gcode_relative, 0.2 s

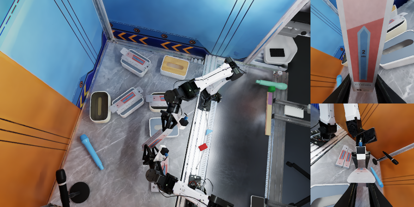R 230 15 285, 12 92 -37, 76 15 64, 24. L 299 109 176, 46 -84 -29, -74 -19 -65, 48. Camera 250 190 1299, 6 -28 -96, -98 -20 0

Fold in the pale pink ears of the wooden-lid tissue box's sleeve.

T1 G91 G1 X-0.6 Y0.3 Z-0.4 A0.0 B0.0 C0.0 S23.2
T2 G91 G1 X0.0 Y0.0 Z0.0 A0.0 B0.0 C0.0 S36.4
